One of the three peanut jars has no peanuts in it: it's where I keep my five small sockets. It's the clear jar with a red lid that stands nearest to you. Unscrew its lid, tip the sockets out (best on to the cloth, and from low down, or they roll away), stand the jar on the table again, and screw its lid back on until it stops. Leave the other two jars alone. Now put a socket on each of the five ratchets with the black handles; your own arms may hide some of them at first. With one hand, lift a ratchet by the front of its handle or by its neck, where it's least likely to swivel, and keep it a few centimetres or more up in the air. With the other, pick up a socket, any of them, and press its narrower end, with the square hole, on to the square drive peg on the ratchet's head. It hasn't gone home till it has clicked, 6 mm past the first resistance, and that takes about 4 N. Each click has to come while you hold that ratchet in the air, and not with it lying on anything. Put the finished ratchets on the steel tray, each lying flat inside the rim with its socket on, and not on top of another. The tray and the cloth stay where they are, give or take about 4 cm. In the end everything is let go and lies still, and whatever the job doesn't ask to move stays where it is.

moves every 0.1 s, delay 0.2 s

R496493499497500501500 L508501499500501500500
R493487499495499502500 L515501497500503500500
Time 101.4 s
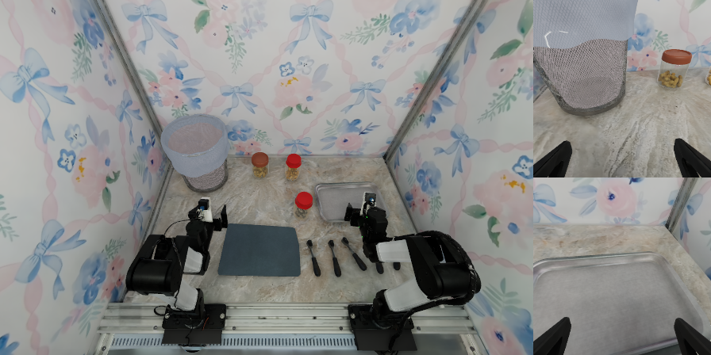C551 R602703377518536591598492484095 L449698371505518598600501495094

R484469499490498504500 L534503494500506500500
R478454500487498507500 L548505491500508500500
R472448496480498508500 L564507488500510499500
R471455488472498509500 L568506487500510499500
R465470480464498509500 L567503488501509498500
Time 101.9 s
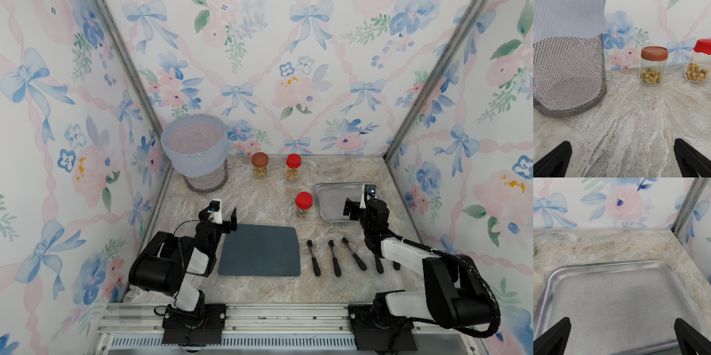C551 R596690378513541590599495488095 L463700369515520597599502484094

R461480473460498510500 L565498492503507497500
R449497469457497510500 L564496495503507496500
R443511466456497510500 L565497494503507496500
R439522464457498509500 L567498493502508497500
R439522463459499509500 L571501492502509497500
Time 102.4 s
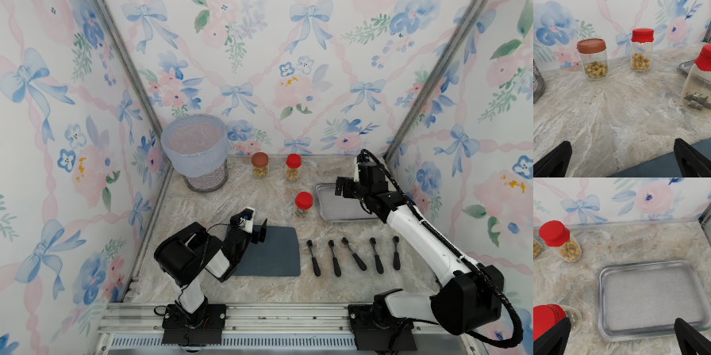C551 R578668379500567574600505495095 L494704363534522591593502464094

R444515466464500508500 L567502492501508498500
R448509470468501508500 L562506492499508499500
R461506474474501507495 L544506494499505499500
R472505477479502505495 L531507496498503500500
R487504481485502503500 L514507498
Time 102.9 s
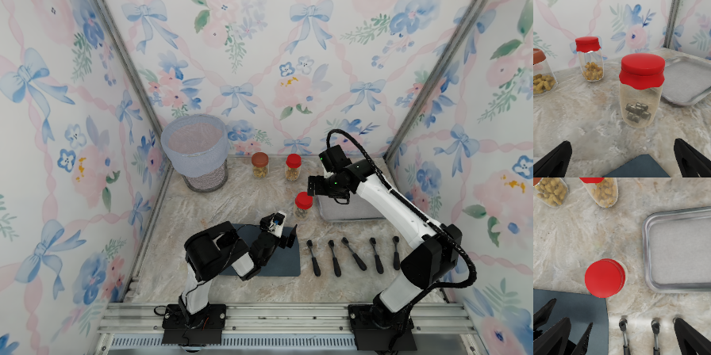C551 R552673372488591539599514498094 L523704359549518585586500450094

R495502486491502501500 L505505500
R499500490494501500500 L501504501
R499499494497501500500 L501503501
R499499496 L501502501
R499499497 L501502501
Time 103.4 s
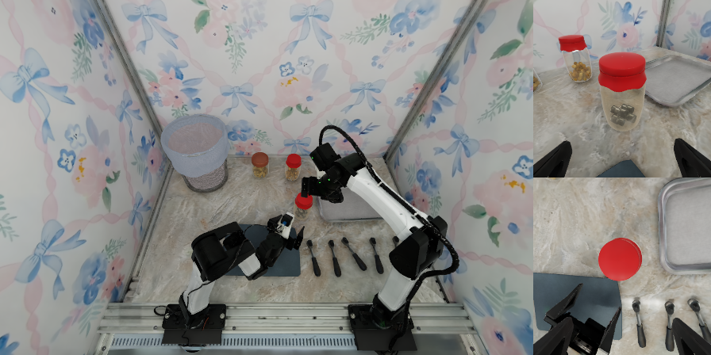C551 R547674367485595527598517495090 L529706358551520584585500448094

R499498498 L501502500
R499499498 L501502500
hold
hold
hold
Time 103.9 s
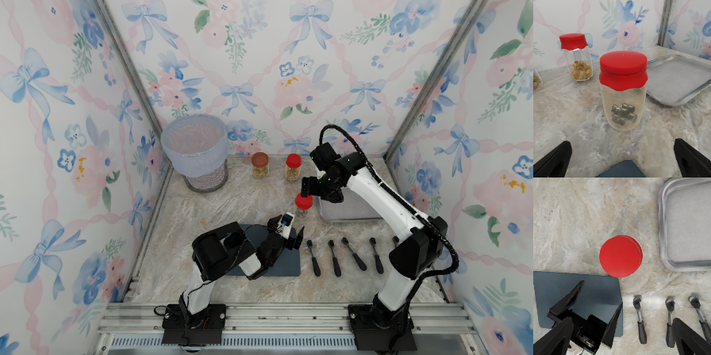C551 R547674366485595526598517494090 L529706358550520584586500449094

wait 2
L502501503501501500500
L504502506502501499500
L510505515503501498500
L515505523505501496500
L517502529507501495500
L516500531509501495500
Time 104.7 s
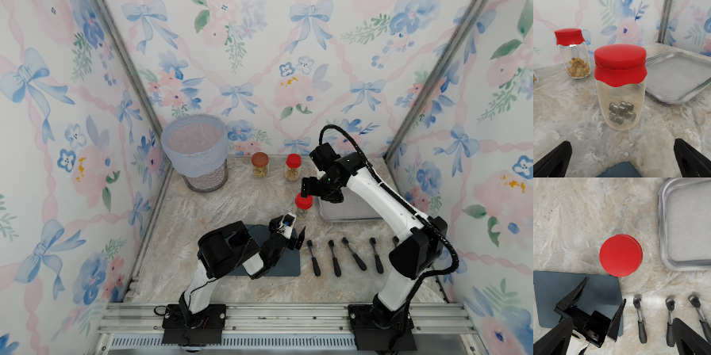C551 R547674366485595526598517494090 L531709360550521584586500448094

L515495530509501495500
L515493528509502495500
L513492525509502496500
L511493524508502497500
L509495520506502498500
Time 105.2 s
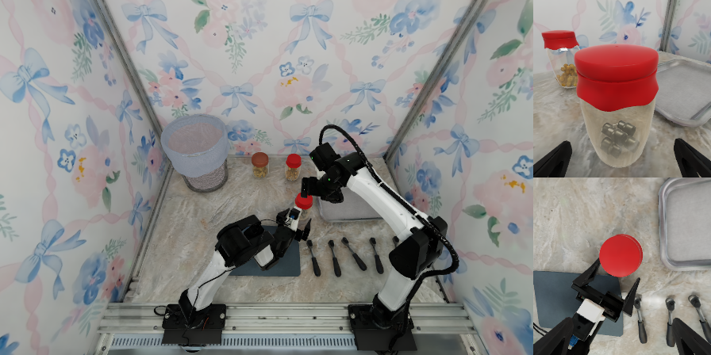C551 R547674366485595526598517494090 L538713372551513585586498449094

L508495517505502499500
L504495513504501499500
L502496509503501500500
L499499506
L498499504
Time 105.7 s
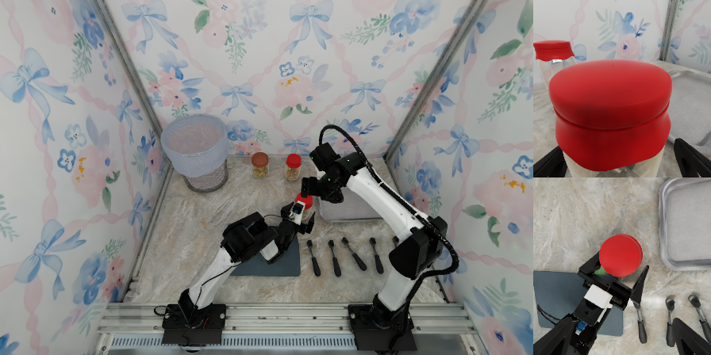C551 R547674366485596526598517494090 L543712378551507586586498449094

L497500504
L497500504
L497500504
L498500503
hold
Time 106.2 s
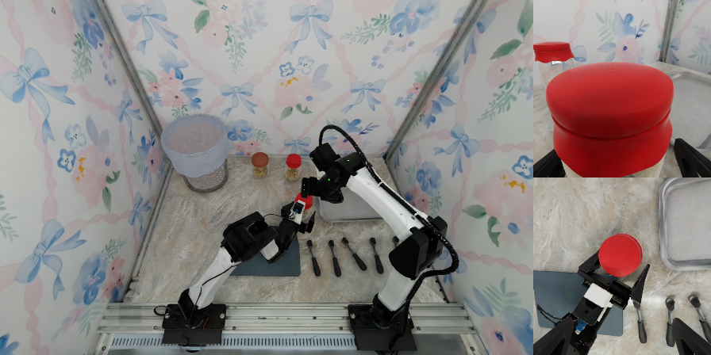C551 R547674366485596525598517494090 L543712379551506586586498449094

L501498500
L501497500
L500497500
L500497500
L500498500
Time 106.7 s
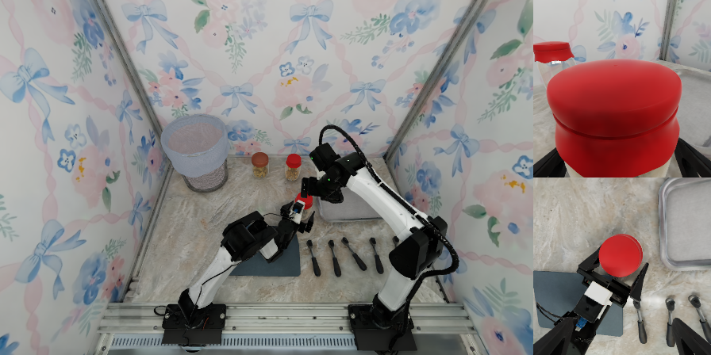C551 R547674366485596526598517494090 L543712379552506585585500448094

hold
hold
hold
L499500501500500500460
L499500501499500500460
R500501502499504500500 L499500500499500500460
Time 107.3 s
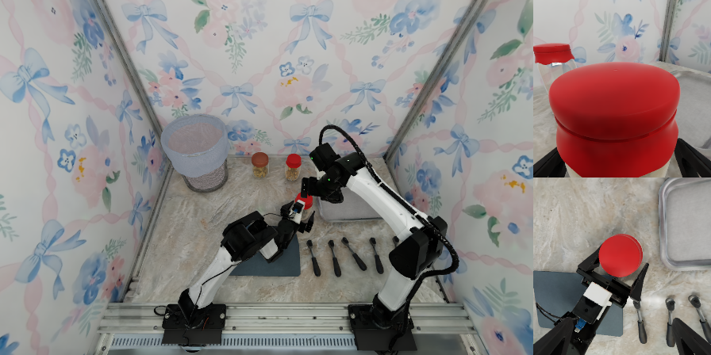C551 R547674366485596526598517494090 L543712379552506585585500448084

R499503503498507500500 L499500500499500500460
R498506507495517501500 L499500500499500500460
R498507511494525502500 L499500500499500500460
R497506514493534503500
R499506513492539504500
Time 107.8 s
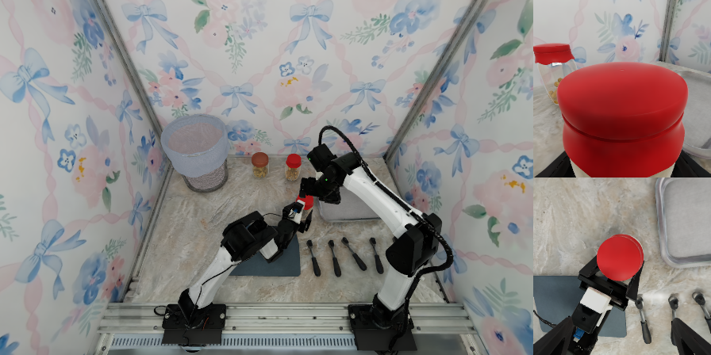C551 R546677367487597523597517485090 L543712379552506585585500448074

R500507513492542504500
R501508512491544503500
R501508512490545503500
R502509512490545503500
R503509509490543502500
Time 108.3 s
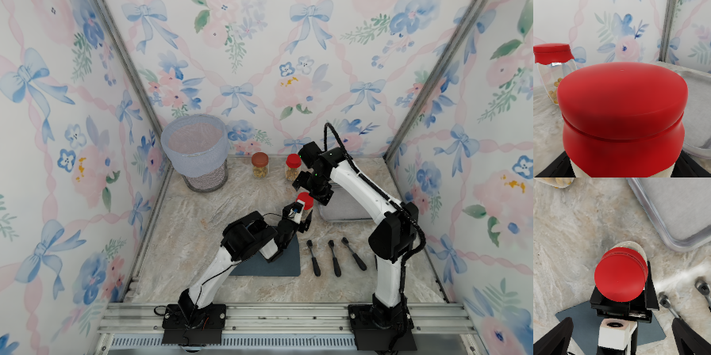C551 R543683374492598517580517442090 L543712379552506585585499448074

R505508508489541502500
R506504505491534502500
R507502501492527501500
R507499495494517500500
R506496495496510500500
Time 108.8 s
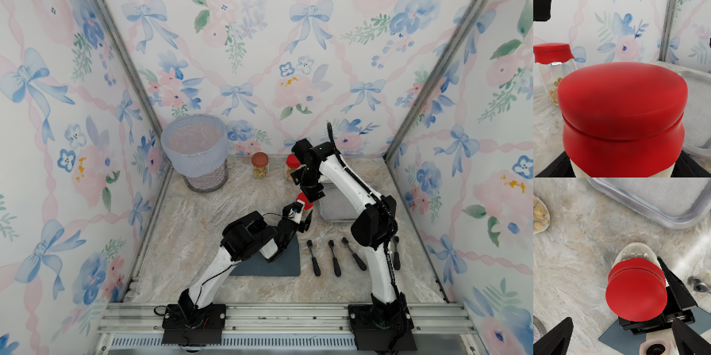C551 R541688380495599511545512411090 L543712379552506585585499448074

R506496494497506500500
R505496496497503500500
R505496496498502500500
R505496496
R505497497
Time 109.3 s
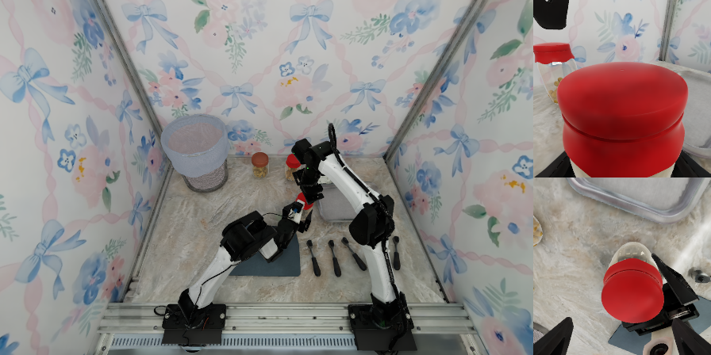C551 R541688380496600509535510407090 L542712379552506585585499448074

R504497498
R502496499
R500496500
R499497500
hold
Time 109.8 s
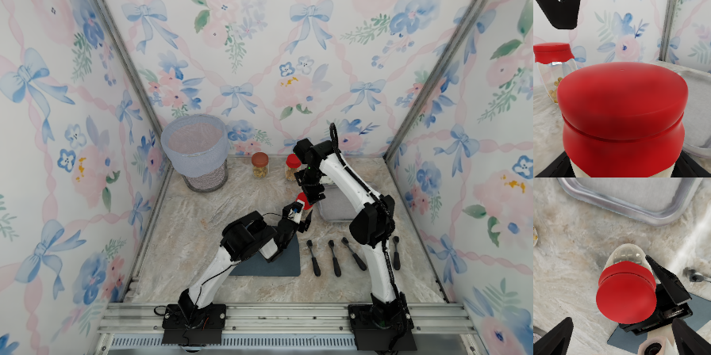C551 R543688379496600507534508406090 L542712379552506585585499448074

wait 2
R500501500499501500500
R501503500
R503507500497503499500
R505511500496504498500
R506516500495504497500
R506520501494504496500
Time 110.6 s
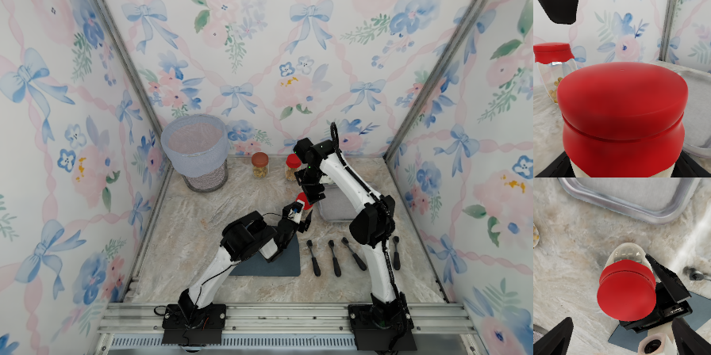C551 R543688379496600507533507406090 L542712379552506585585499448074

R504521501494503496500
R503521501494502497500
R503516500496501497500
R503511500497501498500
R503508500
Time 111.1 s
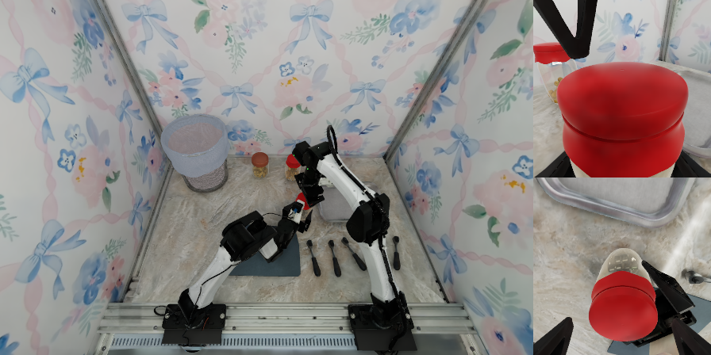C551 R544693379499600501530501405090 L542712379552506585585499448074

R503508500
R503508500
R503508500
R502508500
R502507500
R502505500
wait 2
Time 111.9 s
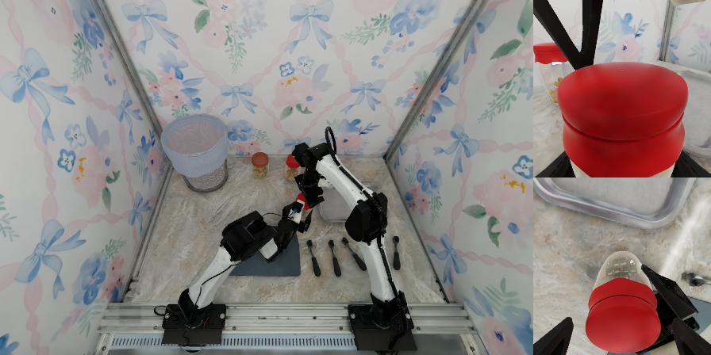C551 R544695379500600499529499404090 L542712379552506585585499448074

R500498500
R500498500
R500498501
R500498501
R500498501
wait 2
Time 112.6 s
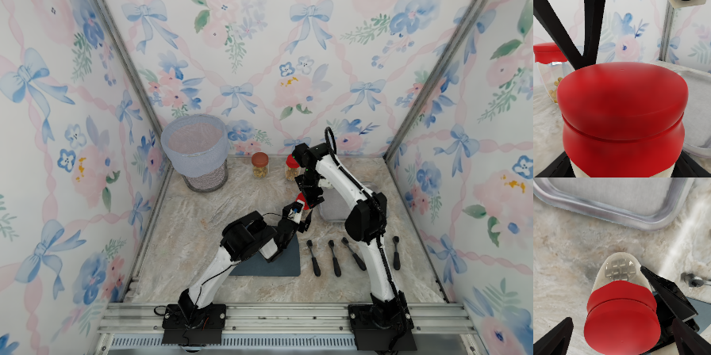C551 R544696379500600498529498404090 L542712379552506585585499448074

hold
R500499500500500500460
R500500500500500500460
R500500500500500500460
R500500500500500500460
R500500500500500500460
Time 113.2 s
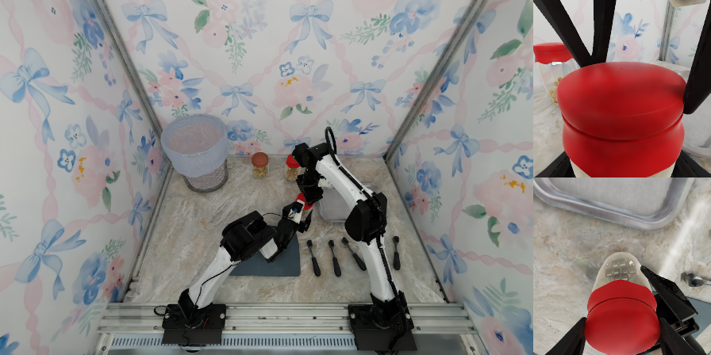C551 R544695379500600499529499404064 L542712379552506585585499448074

R500500500500500500460
R500500500500491500490
R500500501500482500490
R499500501500467500490
R499500502500455500490
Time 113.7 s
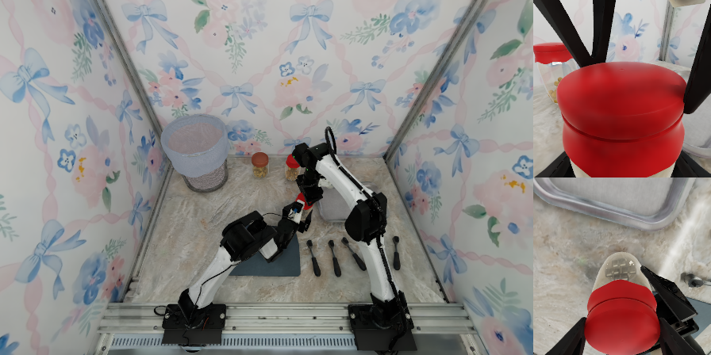C551 R544695379500600499532499405064 L542712379552506585585499448074

R498500502500447500490
R498500502500443500490
R498500502500441500490
R497500501501440500490
R497500501501440500490
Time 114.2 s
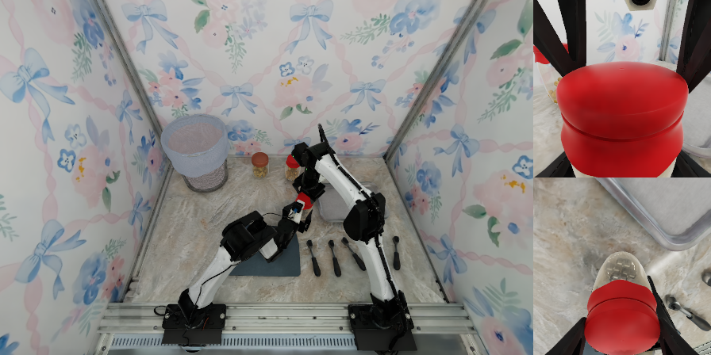C551 R544695380500600498575499433064 L542712379552506585585499448074

R497501501501440500490
R498500501501451500490
R498500500501462500490
R499499500501476500490
R499498500501486500490
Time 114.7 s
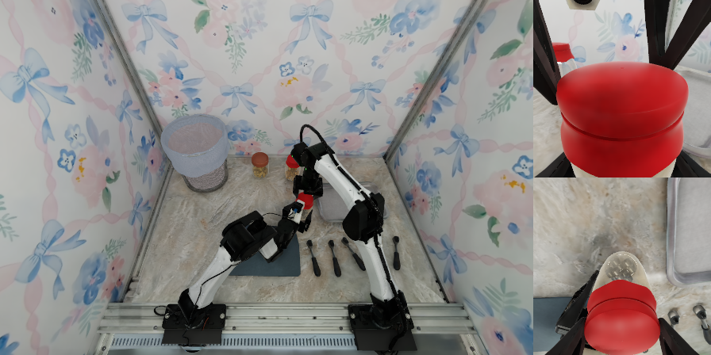C551 R543695380500600499600500492064 L542712379552506585585499447074

R499494500502492500490
R500490500503495501490
R500484500505496502490
R500479499506497503490
R500473499508498503490
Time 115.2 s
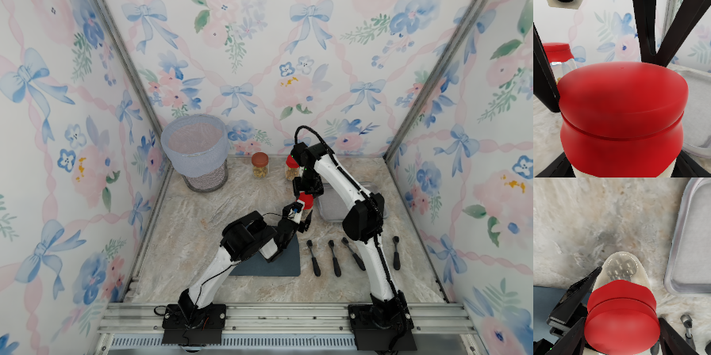C551 R543695380500600499600500506064 L542712379552506585585499447074

R500468499509498504490
R500469499509498504490
R500473499508498504490
R498481499506498504490
R498486500505498503490
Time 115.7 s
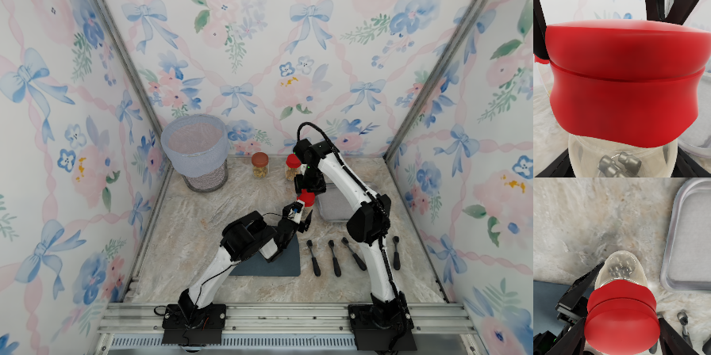C551 R544689379498600505600502507064 L542712379553506585585499447074

R497489501504498503490
R497490501504498503490
R497489501504498503490
R497489501504498503490
R497490501504498503490
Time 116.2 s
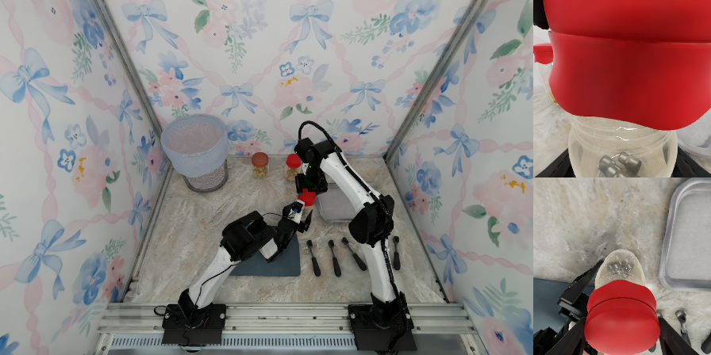C551 R544688379498600506600502507064 L542712379553506585585499447074

R497492501503499502490
R497497500
R497501500
R498502500
R499502500
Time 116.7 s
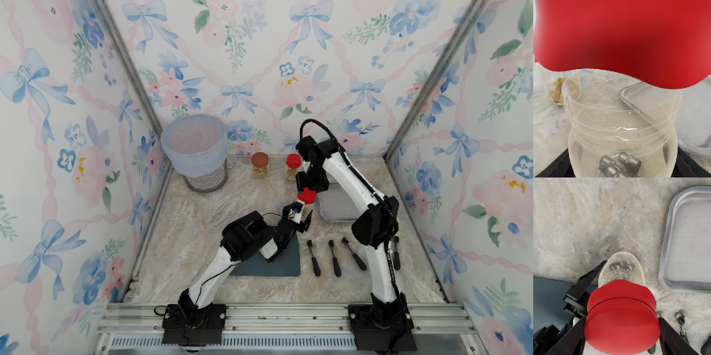C551 R544684379495599510600504508064 L542712379553506585585499447074

hold
R500502500
R500502500
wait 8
R503499498
R505496497501500501490
R514487492504500502490 L500497500
R521477487507499504490 L500495500
R527463486511499506490 L499487500
R527454489514499508490 L498480499
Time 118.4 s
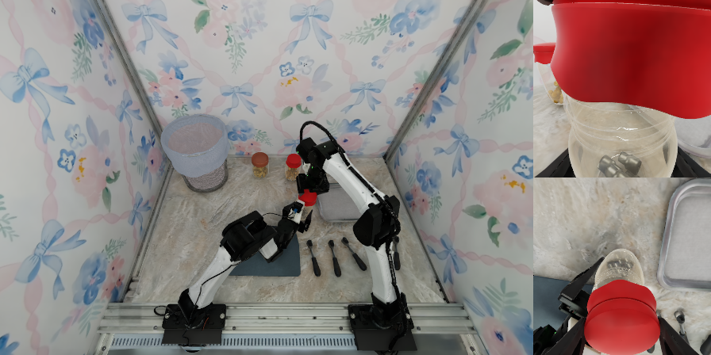C551 R546686377496600508600503508064 L542712379553506585585499447074

R520463493513499507490 L497472499
R513477496509498505490 L498464500
R504491499505498503490 L493460496502498495490
R501498501503498502490 L488459492501496492490
L474465479496491487490
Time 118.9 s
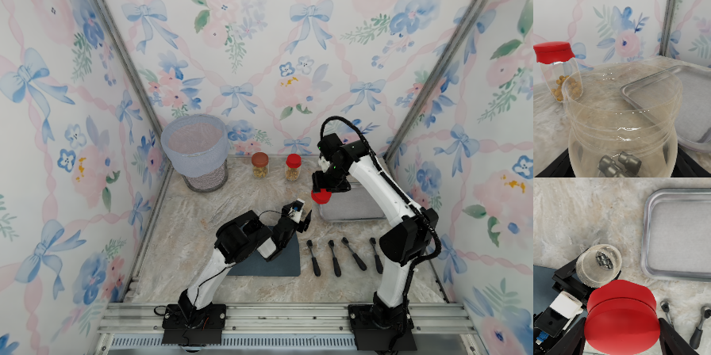C551 R555673373490598519599509508064 L541709378552512584585501447074

R500497501 L464470469491487483490
R500496501 L455473458488484479490
R500496500 L451473455486481475490
R501495500 L447475456485478473490
R501495500 L445479456483476473490
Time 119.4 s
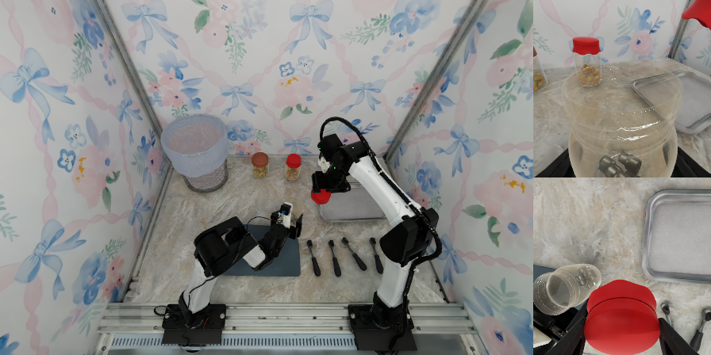C551 R555674373489598519599509509064 L528703365543518588590486459074

R501496501 L443485455482476474490
L441490454480475475490
L442499458478475478490
L444507461475476480490
L452519472472478485490
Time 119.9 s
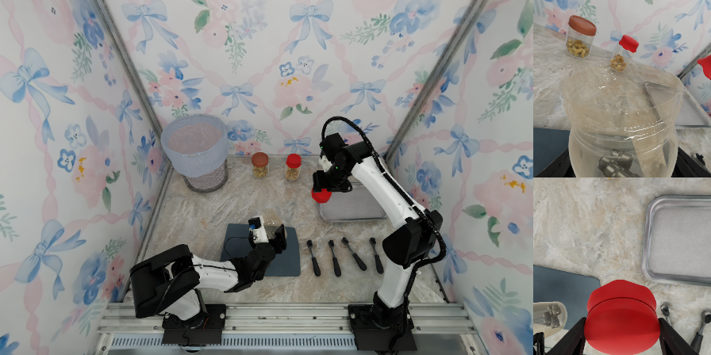C551 R555672373488597522599510510064 L508693345529527592586450488074

L460528480470480489490
L473529489467481489490
L482526494465483486490
L487522497465485484490
L492522496464488484490
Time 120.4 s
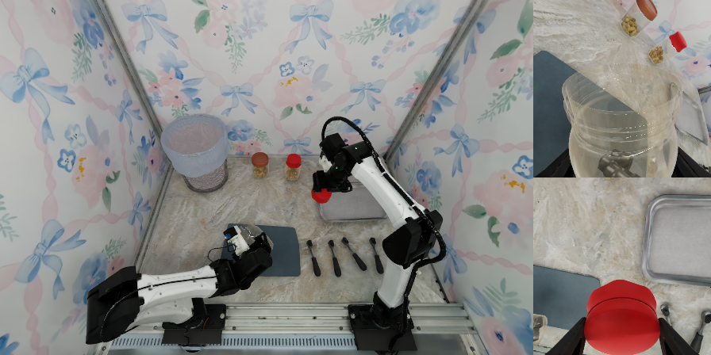C551 R555672373488597522599510510064 L494698336515553584572436527074

L497520494465493485490
L502516494467496485490
L505512495469499484490
L507509495470501484490
L509506496471502484490
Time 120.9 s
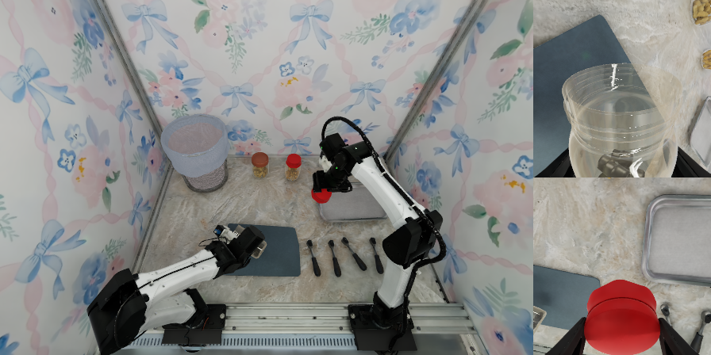C551 R555672373488597522599510510064 L487706336514581558553445564074

L510504496472503484490
L510501496475505485490
L509498496477506485490
L509495496479508486490
L509492497481508487490
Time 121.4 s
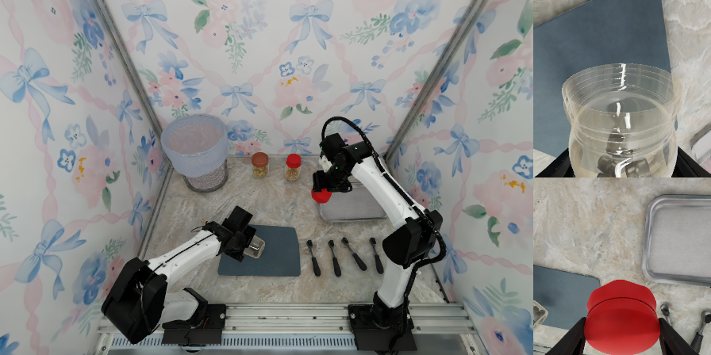C551 R555672373488597522599510510064 L486710337526593528540463584074

L508491497482509487490
L506491497482509487490
L510491495482508487490
L515491494482508486490
L532490491484508486490
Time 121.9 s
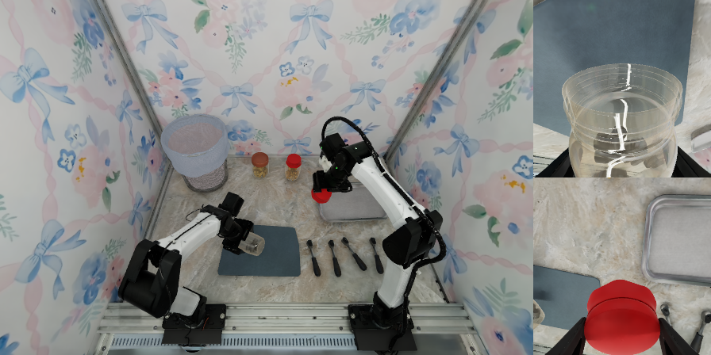C551 R555672373488597522599510510064 L486709338538592506539478589074

L543489489484507486490
L557489487485506486490
L566488486485505485490
L566488487485503485490
L564488491485501485490
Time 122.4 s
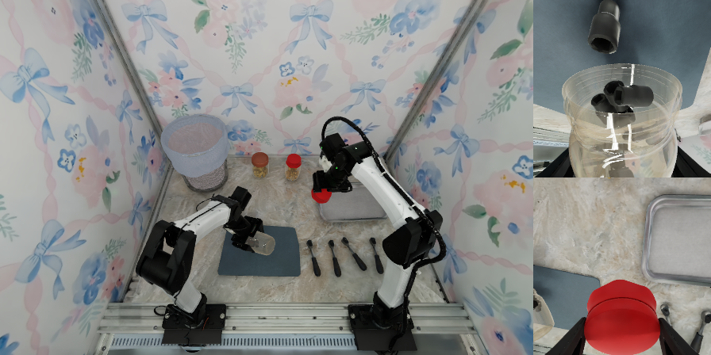C551 R555672373488597522599510510064 L498707336549586487545488588074

L550486496486500484490
L538484499486499483490
L521480501485499480490
L510477503484500477490
L502476505484500476490
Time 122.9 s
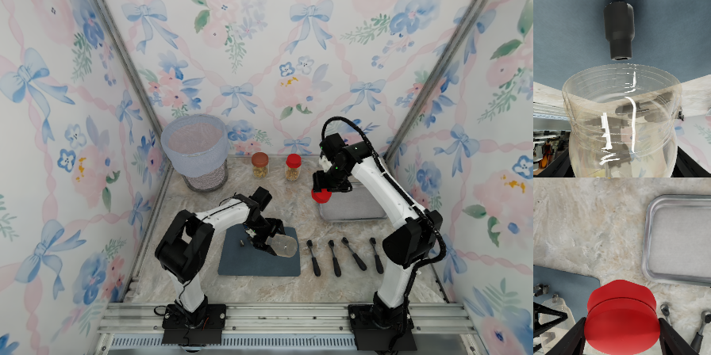C551 R555672373488597522599510510064 L517705333561574473546494588074

L499476504485501476490
L501478500487503479490
L503480498489503482490
L504484497492503487490
L503488497494502491490
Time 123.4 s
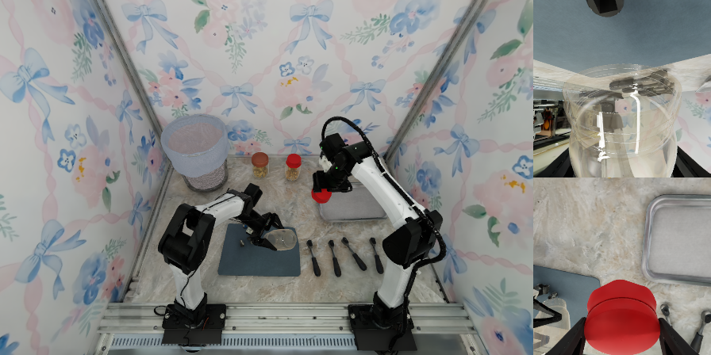C551 R555673373488597522599510510064 L516699336576555466543497590074

L502490498495502493490
L502492499496501495490
L502493499496501495490
L502494500496500496490
L501495500496500496490
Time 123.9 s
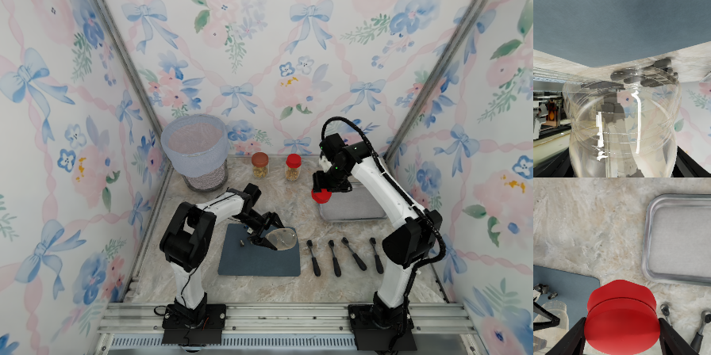C551 R555673373488597521599510510064 L517697336579549463545496589074

L501497500497500498490
L501498499
hold
hold
hold
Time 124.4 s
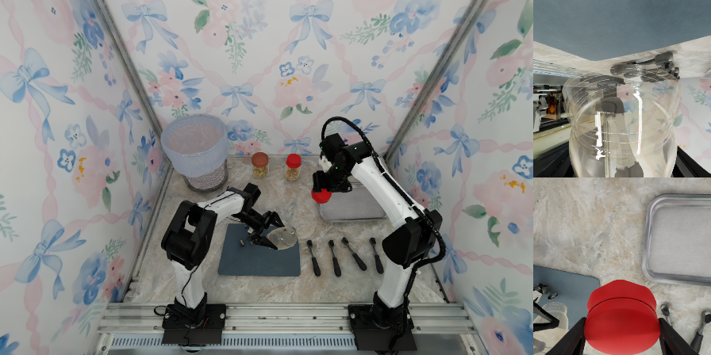C551 R555673373488597521599510510064 L517696336580545461545498589074

hold
L497499499503499503490
L495497499506499507490
L488493498514497516490
L481488497522495524490
L474483496528493532490
L470486495530492537490
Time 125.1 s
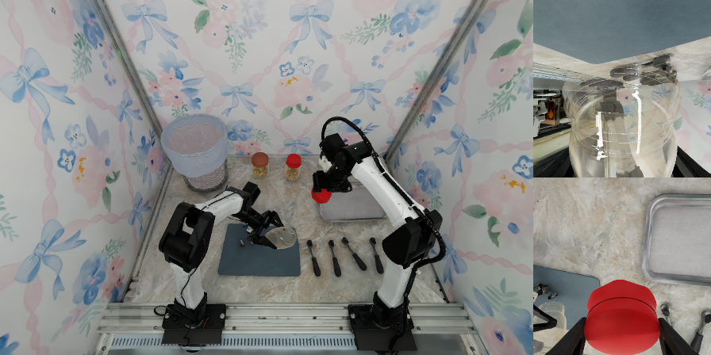C551 R555673373488597521599510510064 L516695336578552465544495590074

L469495498531490538490
L468500502533489537490
L470502508539490533490
L470503511545492530490
L472502515550494527490
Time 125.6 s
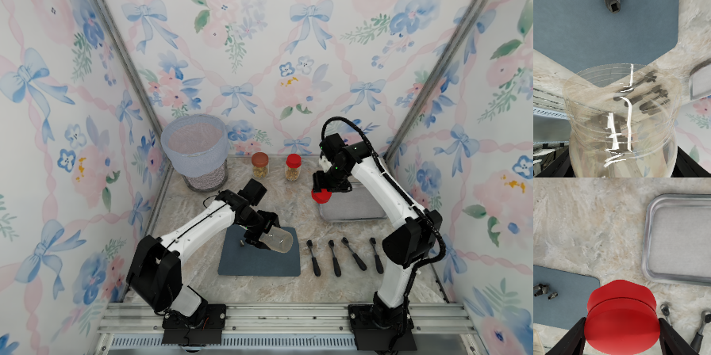C551 R555673373488597521599510510064 L510687331554584494546476585074

L476497521555495523490
L480491527558496520490
L482485529561496518490
L485480532562497517490
L488476533562498516490
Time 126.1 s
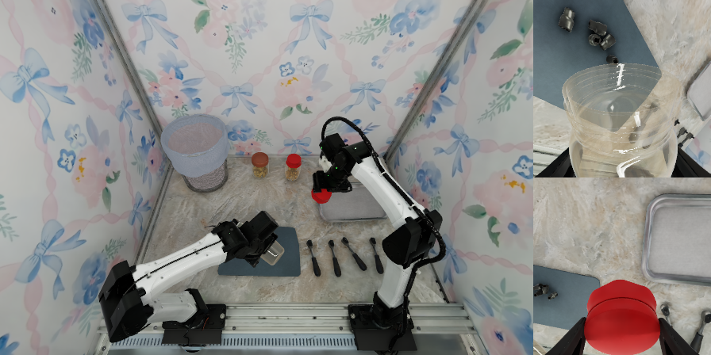C551 R555673373488597521599510510064 L502691326528588538562453563074

L498474540558501514490
L509473545553503512490
L527474555547508511490
L542478561543512512490
L551479565540515512490
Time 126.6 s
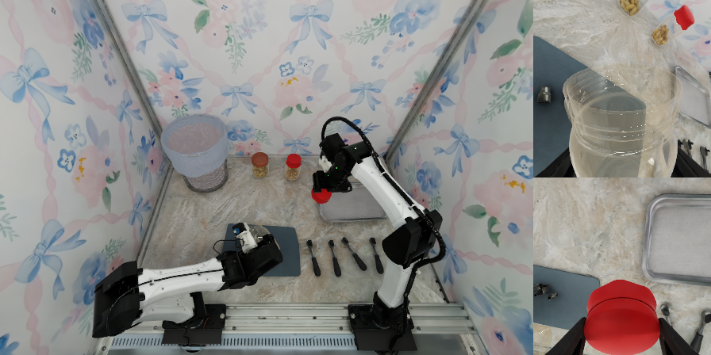C551 R555673373488597521599510510064 L502695334519558579581445521074

L555477567540517512490
L559476567540520512490
L564472567540523511490
L566464565540524509490
L563460560540524508490
